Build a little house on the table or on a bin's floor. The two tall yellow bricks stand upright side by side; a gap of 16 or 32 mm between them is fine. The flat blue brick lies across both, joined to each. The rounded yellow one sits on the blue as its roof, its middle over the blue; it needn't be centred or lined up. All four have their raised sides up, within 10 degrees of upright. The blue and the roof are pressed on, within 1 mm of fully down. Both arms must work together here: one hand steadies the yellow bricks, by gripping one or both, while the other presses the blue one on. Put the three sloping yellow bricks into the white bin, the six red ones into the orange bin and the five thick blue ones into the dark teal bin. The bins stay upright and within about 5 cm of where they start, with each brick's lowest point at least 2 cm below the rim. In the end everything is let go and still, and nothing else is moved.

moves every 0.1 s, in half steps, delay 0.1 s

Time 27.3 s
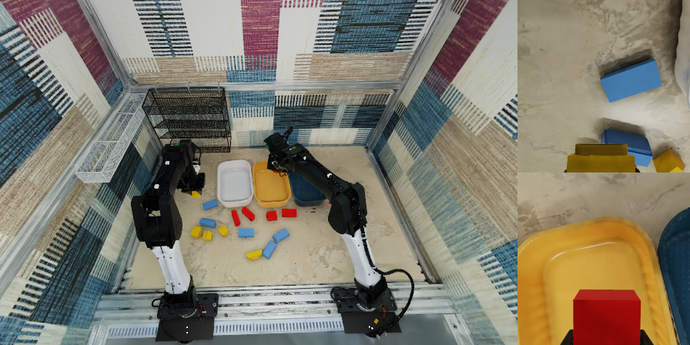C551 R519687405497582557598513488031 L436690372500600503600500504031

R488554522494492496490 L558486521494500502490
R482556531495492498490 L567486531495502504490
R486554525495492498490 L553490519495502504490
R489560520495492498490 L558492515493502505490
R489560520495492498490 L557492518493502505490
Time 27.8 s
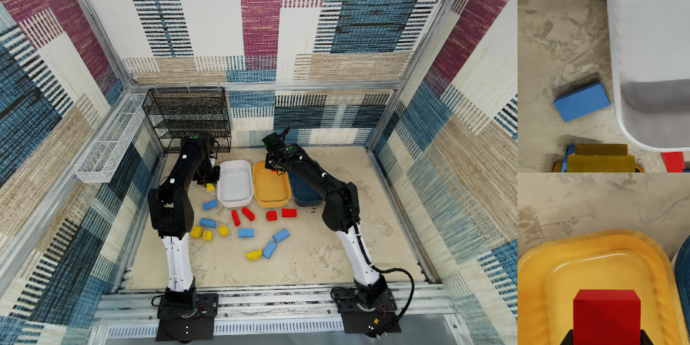C551 R517691409496582557599512490031 L449689379501600504600499500031

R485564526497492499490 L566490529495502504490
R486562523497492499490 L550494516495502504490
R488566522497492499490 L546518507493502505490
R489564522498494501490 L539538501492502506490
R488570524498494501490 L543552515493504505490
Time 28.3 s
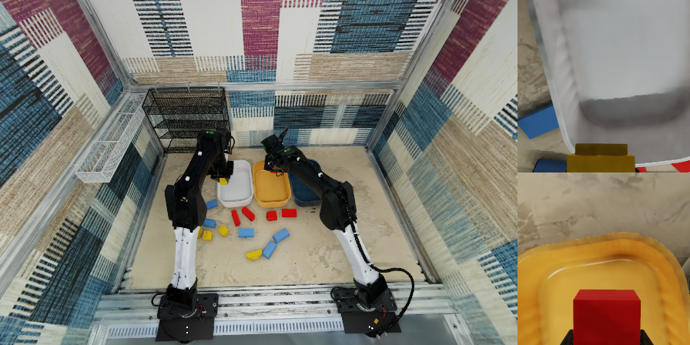C551 R516696412495582557599511492031 L461689385501600504600499498031

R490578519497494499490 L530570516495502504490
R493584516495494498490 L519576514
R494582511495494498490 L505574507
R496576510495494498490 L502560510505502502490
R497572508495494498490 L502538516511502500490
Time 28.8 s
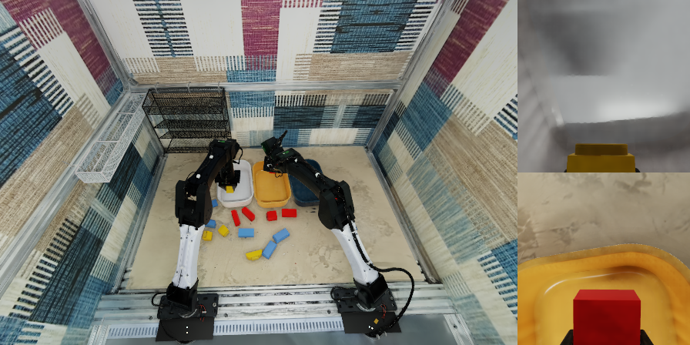C551 R515701415494581559599512493031 L466706385500600496600500497031

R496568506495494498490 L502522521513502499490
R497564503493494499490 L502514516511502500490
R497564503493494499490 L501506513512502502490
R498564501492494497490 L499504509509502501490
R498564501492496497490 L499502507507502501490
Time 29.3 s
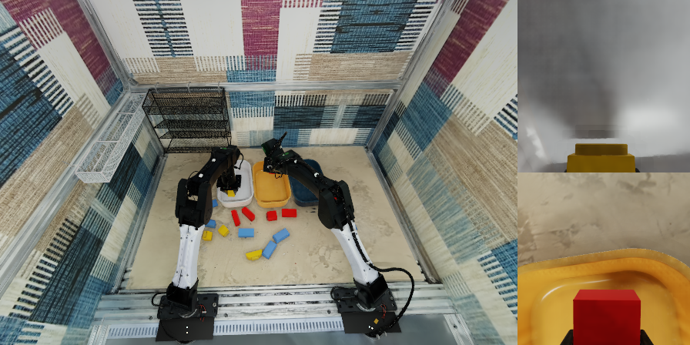C551 R514703416493580559599513494031 L466714386500600498600500497031

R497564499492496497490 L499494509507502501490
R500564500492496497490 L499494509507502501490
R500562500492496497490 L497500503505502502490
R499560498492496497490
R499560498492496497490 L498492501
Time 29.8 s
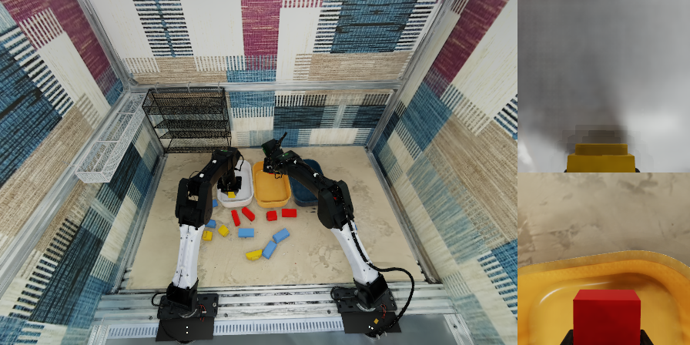C551 R514704417493580560599513494031 L466717387500600500600500497031

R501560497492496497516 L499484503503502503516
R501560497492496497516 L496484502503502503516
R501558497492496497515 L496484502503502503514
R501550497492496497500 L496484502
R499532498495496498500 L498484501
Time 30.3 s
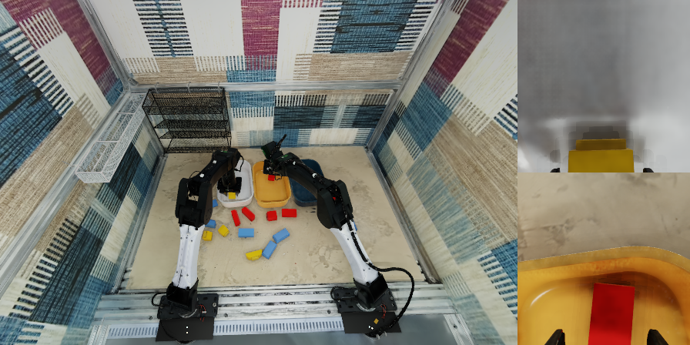C551 R514709416493581558599512494046 L466718387500600500600500497045

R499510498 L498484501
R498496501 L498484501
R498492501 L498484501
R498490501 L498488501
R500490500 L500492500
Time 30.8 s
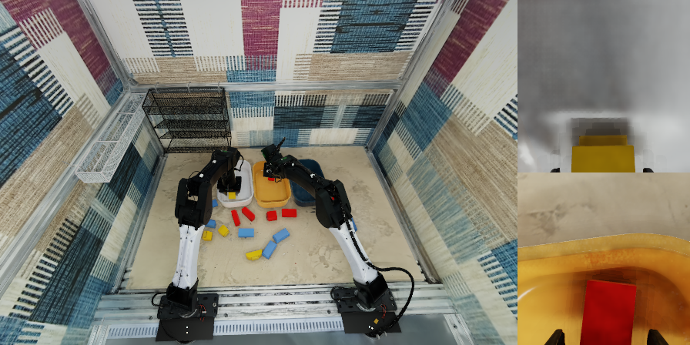C551 R514713416493583556599511496046 L466717387500600501600500497045

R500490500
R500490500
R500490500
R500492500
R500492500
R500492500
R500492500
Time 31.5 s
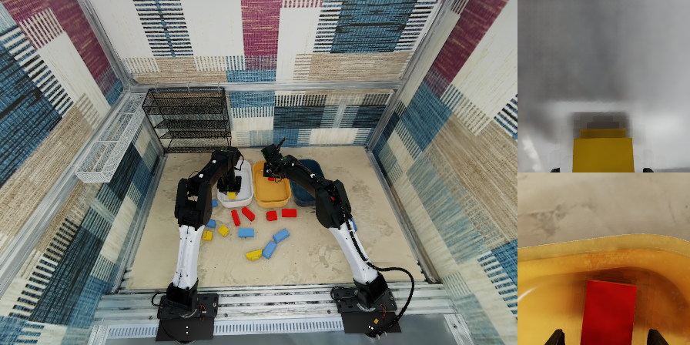C551 R514713416493582556599511496046 L466716387499600501600501496045

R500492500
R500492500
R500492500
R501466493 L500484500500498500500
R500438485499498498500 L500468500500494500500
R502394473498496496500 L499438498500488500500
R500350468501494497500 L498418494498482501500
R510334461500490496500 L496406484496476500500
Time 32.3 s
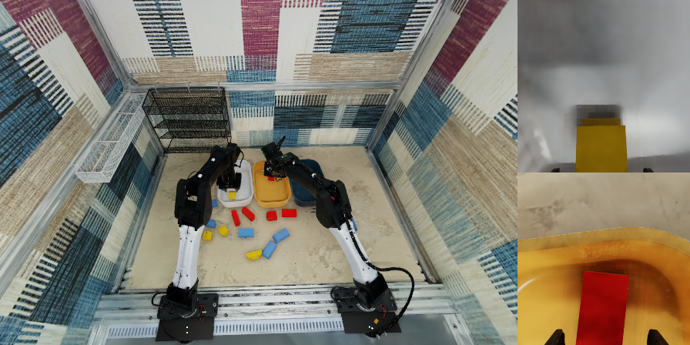C551 R515708415494584554599509496046 L466710389500600503600500498045

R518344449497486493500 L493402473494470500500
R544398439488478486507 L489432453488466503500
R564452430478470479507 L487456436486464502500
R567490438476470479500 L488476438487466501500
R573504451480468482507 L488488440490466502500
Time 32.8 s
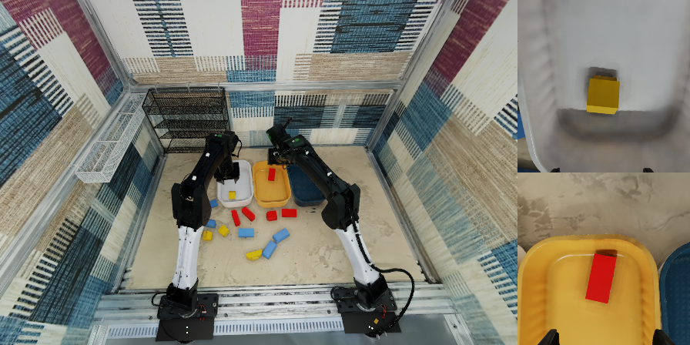C551 R520682407492584553600506506052 L466693385500600504599499513045

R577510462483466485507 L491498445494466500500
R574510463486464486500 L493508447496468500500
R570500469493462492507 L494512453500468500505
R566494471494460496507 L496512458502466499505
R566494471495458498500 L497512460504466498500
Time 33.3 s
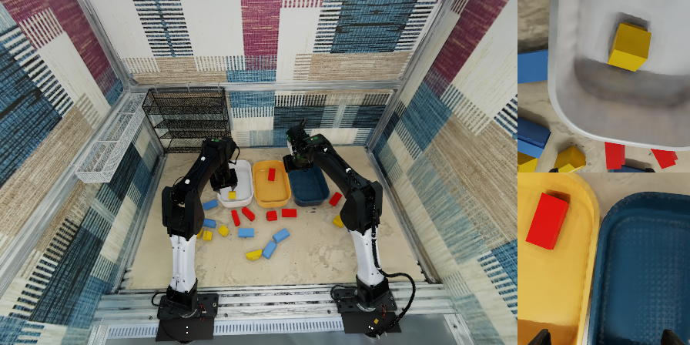C551 R538685399493592540597497523063 L464691373499600499596501529048

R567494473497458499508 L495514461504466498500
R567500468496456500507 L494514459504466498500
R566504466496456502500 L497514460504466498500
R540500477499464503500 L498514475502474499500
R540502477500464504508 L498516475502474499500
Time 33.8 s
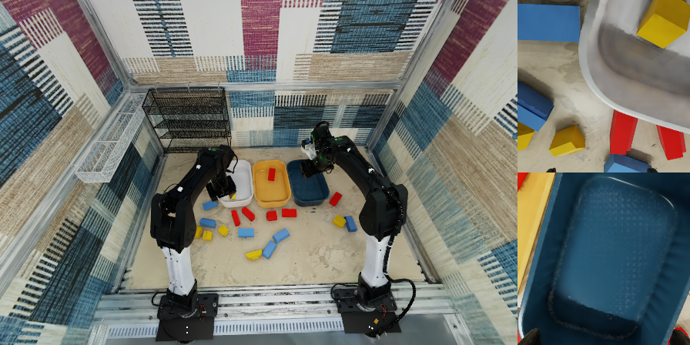C551 R555685393488594533591497542072 L462692364499600499590501544050

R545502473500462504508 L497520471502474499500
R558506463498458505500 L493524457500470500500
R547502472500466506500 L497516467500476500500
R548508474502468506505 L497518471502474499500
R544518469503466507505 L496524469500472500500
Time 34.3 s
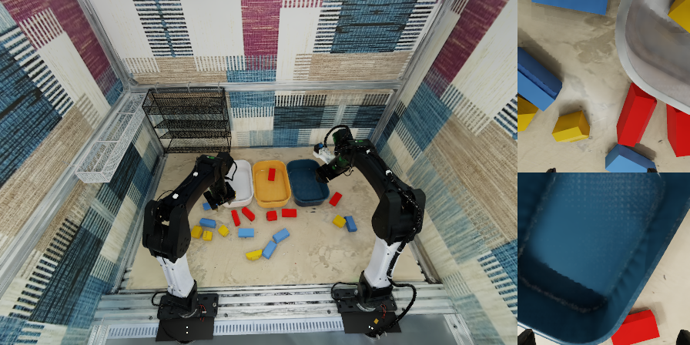C551 R569686388482594530582498557081 L462694357499600500583501555050

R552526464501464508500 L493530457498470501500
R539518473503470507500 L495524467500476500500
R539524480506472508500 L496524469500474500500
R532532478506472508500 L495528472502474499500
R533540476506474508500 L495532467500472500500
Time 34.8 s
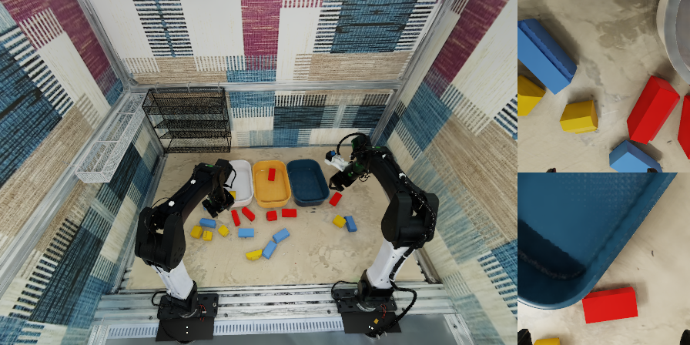C551 R581692383477593527574499568084 L461696350499600500576500565050

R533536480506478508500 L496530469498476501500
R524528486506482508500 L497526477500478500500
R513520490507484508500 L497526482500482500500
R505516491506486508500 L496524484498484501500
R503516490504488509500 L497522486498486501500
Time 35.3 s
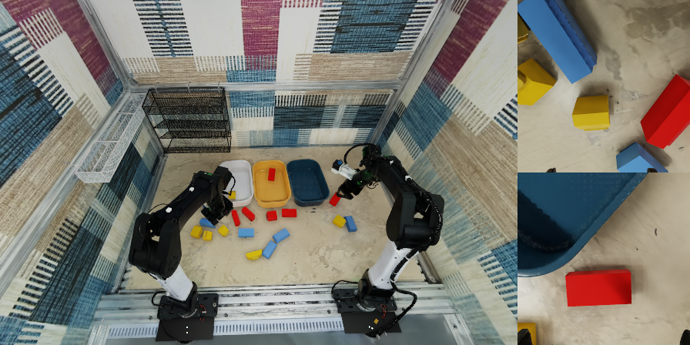C551 R589699379473593526567499574084 L460700346500600500568500573050

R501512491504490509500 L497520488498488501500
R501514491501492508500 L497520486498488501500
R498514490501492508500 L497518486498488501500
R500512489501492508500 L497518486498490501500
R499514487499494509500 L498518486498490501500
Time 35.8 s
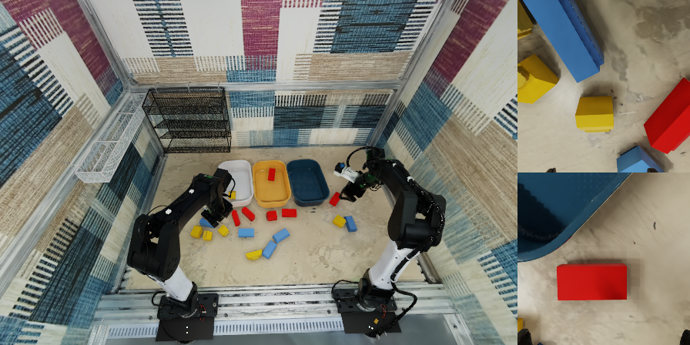C551 R591701379471592527565498576084 L460701345500600501565500576050

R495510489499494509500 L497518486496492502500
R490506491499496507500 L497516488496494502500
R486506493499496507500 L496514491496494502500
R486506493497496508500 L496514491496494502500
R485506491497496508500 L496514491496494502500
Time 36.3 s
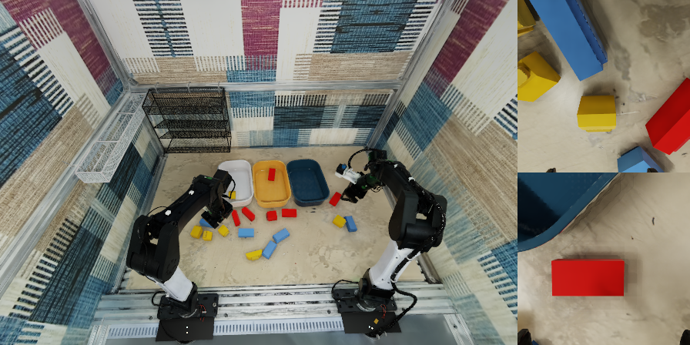C551 R593702378471592527564497577084 L460701344500600501564499577050

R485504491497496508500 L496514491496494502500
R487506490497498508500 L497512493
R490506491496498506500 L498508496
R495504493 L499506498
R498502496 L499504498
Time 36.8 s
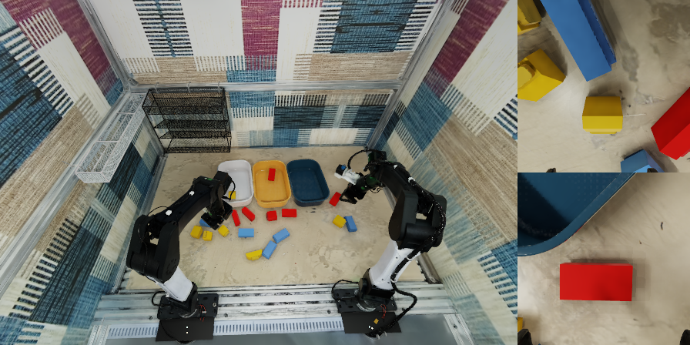C551 R591703378468591527563499578084 L460703343499600500562501578050

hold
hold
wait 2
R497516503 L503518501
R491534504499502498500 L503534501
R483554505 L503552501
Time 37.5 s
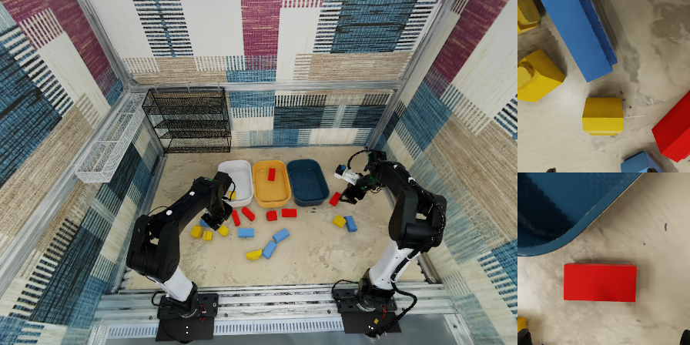C551 R591703377467591526562500578084 L460704343499600500562501579050

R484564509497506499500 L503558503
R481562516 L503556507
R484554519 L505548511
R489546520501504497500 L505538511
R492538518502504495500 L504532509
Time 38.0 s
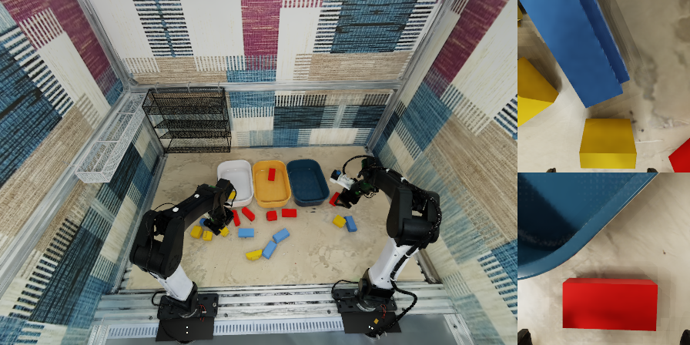C551 R588712377466591525563502578084 L460713342499600499562502578050

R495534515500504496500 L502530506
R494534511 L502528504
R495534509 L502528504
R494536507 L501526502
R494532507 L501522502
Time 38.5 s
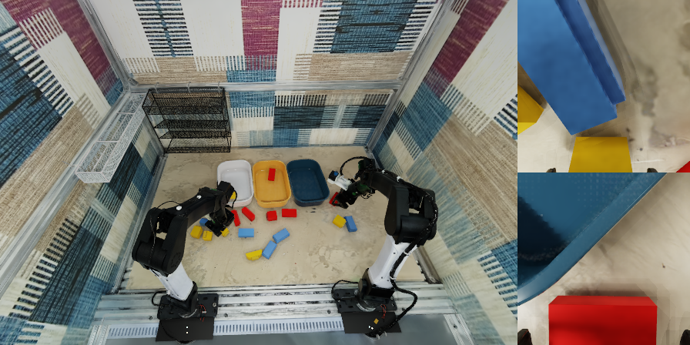C551 R587715379466590527563501577084 L460717343499600500562500579050

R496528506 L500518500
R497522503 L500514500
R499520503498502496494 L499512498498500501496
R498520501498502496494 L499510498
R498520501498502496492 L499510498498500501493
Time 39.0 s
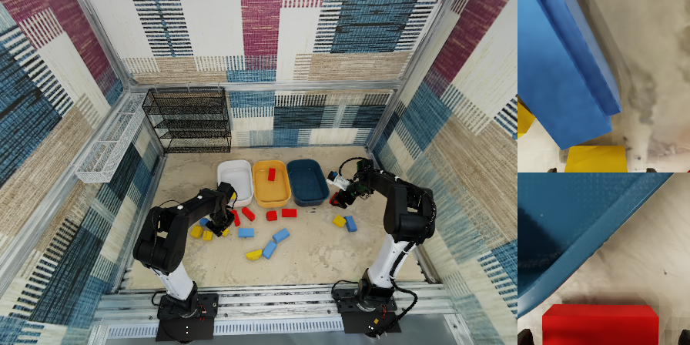C551 R586717380467590527564500577080 L460719343500600501562500579048

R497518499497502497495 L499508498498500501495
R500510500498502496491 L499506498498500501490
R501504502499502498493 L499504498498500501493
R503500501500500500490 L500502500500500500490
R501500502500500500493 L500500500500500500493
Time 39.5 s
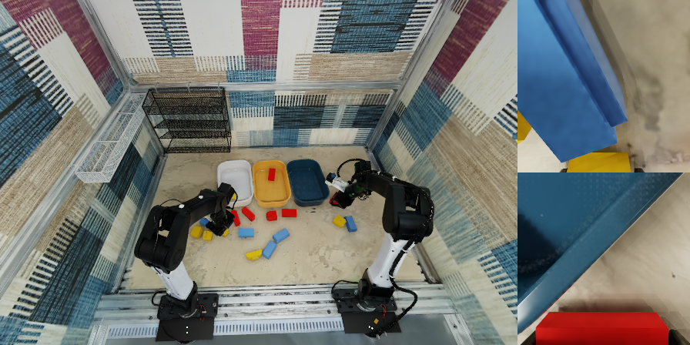C551 R586719380468591526564500577067 L460720343499600500562501579034

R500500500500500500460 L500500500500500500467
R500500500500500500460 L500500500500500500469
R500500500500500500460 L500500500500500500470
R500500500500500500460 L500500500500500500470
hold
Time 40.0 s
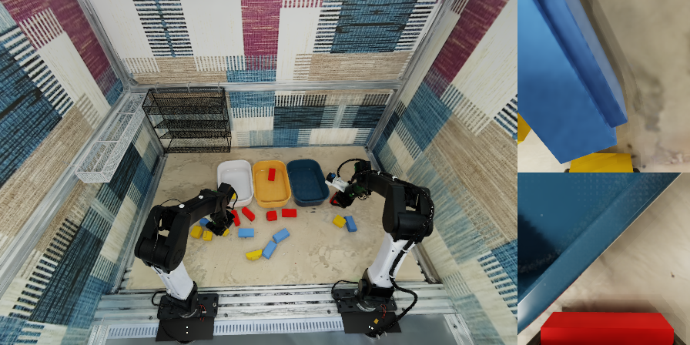C551 R586719380468591526564500577063 L460720343499600500562501579031

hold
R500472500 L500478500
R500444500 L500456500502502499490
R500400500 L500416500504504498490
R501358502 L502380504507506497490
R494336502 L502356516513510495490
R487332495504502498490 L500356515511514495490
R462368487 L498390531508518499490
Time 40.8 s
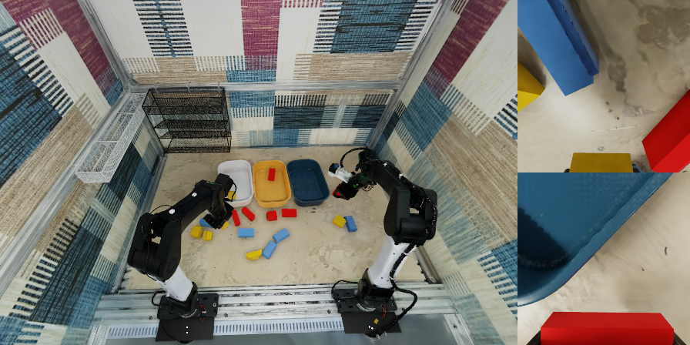C551 R586703383469591527565500576063 L461704346501600505563495578031

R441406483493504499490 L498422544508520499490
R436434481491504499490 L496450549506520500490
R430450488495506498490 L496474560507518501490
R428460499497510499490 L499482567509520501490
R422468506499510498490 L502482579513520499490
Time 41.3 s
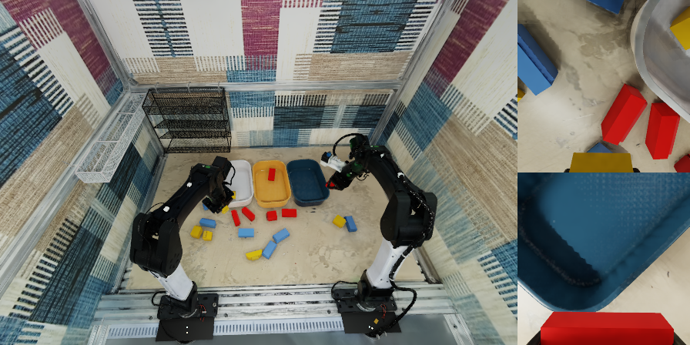C551 R574690382470592524564501577063 L462692356503599511570490571031

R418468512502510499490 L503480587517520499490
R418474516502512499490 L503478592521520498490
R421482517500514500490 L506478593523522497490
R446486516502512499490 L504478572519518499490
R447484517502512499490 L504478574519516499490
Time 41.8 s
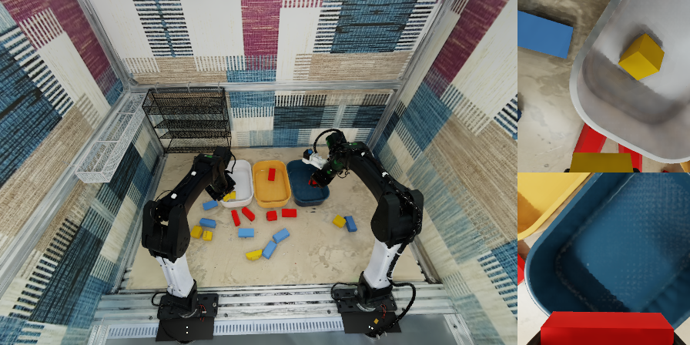C551 R556687384471593524565501576063 L463692370504598517576485563031

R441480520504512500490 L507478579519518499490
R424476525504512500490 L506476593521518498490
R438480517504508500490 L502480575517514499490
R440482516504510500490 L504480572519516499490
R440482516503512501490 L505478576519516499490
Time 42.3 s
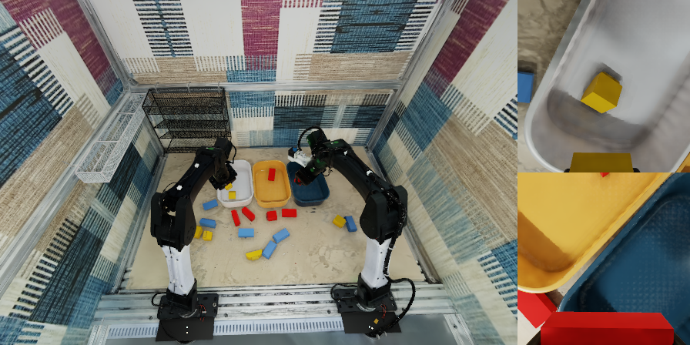C551 R543686386472593525568501574063 L464691382506597524580481557031

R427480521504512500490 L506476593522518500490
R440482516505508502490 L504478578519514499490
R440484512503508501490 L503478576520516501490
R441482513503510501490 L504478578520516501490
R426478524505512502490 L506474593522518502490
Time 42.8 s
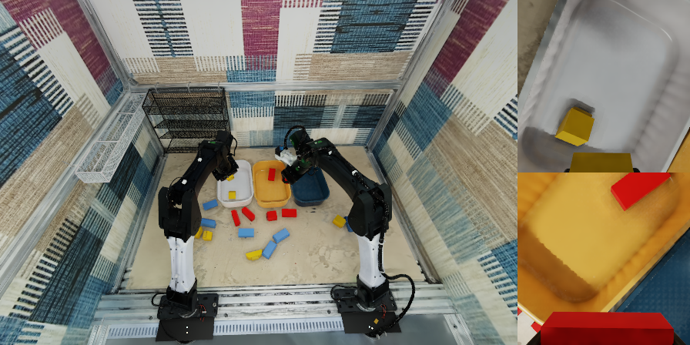C551 R530686387473593526570501572063 L466690393507595530584478550031

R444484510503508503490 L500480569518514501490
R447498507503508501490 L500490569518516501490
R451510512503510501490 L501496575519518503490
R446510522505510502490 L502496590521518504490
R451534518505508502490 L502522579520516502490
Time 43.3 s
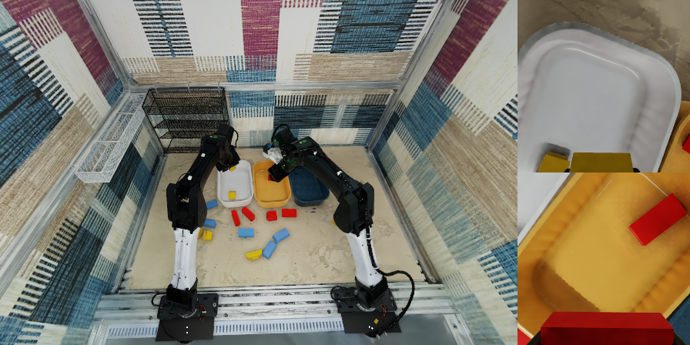C551 R516687391473592528573500569063 L467689408508592539588475540031

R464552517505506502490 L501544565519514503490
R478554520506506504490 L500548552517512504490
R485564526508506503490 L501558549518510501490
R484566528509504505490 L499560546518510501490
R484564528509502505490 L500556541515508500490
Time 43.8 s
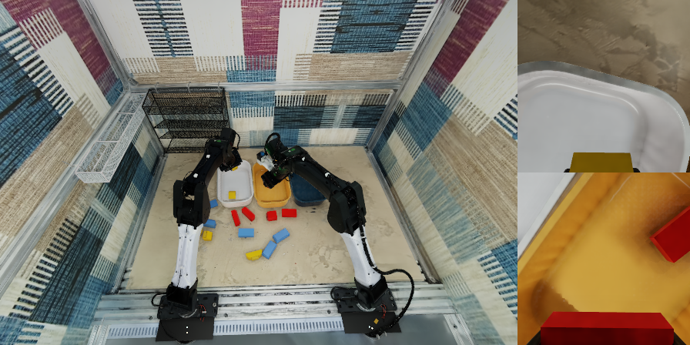C551 R511699391474593527574501567063 L468701415509590542591476534031

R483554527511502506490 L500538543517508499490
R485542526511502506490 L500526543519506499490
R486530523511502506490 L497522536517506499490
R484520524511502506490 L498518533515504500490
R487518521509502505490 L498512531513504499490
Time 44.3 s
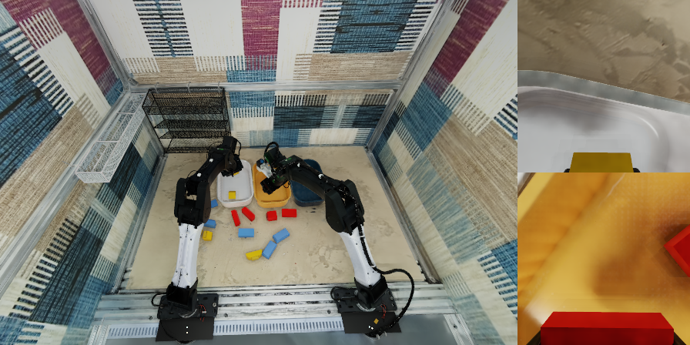C551 R510711392474592528575501566063 L469710417509589545592475531031

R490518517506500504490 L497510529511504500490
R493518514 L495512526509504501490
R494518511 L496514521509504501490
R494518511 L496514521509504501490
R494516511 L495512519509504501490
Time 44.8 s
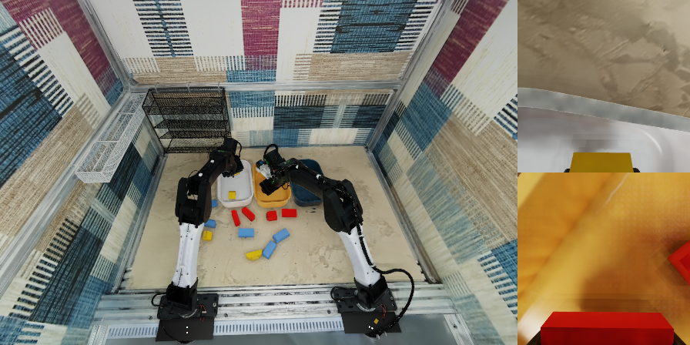C551 R509714393473592529575501566063 L469713419510588546592474530031

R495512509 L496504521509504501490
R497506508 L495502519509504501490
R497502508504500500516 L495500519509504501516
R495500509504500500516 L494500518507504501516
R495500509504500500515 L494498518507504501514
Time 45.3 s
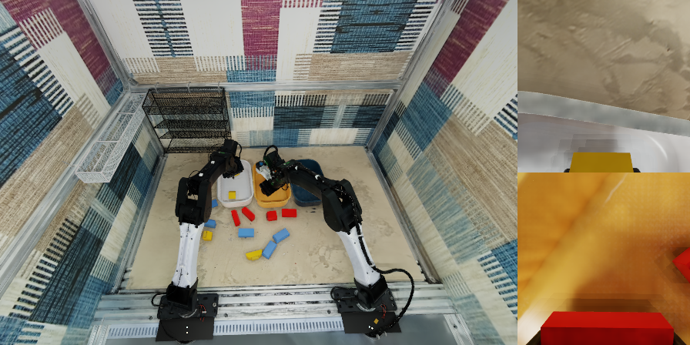C551 R509716394473592530575501566070 L469714419510588547592474530038

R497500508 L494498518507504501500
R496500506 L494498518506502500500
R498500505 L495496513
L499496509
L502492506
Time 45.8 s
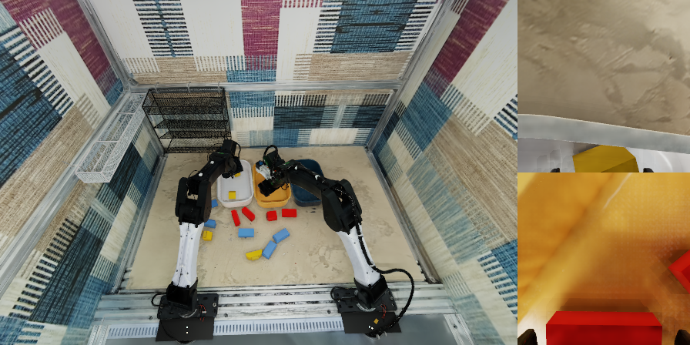C551 R508716395472591531575500566078 L468715421510587549592474528045

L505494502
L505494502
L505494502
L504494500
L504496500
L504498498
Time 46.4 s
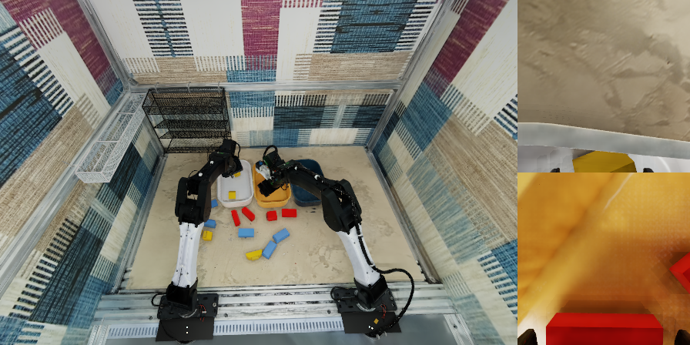C551 R508716395472591531575500566078 L468715422510586549592474528045

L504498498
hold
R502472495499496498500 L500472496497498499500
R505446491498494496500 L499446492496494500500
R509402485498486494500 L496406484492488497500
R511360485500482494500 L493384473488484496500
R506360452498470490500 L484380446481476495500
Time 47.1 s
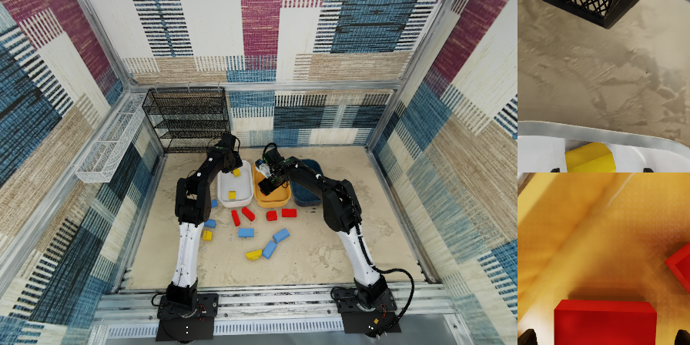C551 R509710394473592530573499568078 L468705423510586551591472529045

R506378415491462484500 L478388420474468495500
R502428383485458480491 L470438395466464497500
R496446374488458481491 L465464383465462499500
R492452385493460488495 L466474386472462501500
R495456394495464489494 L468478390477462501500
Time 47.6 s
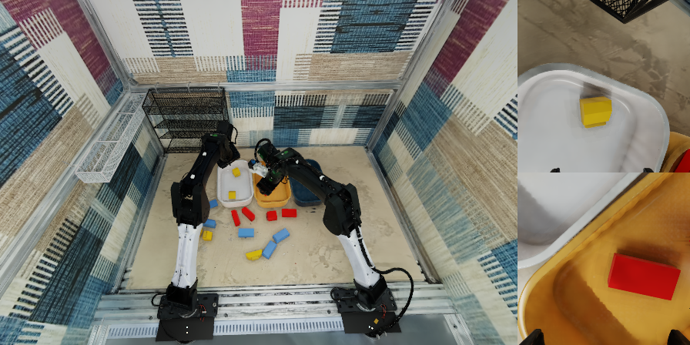C551 R506698383477595521559496581070 L466690415507590543585472544045

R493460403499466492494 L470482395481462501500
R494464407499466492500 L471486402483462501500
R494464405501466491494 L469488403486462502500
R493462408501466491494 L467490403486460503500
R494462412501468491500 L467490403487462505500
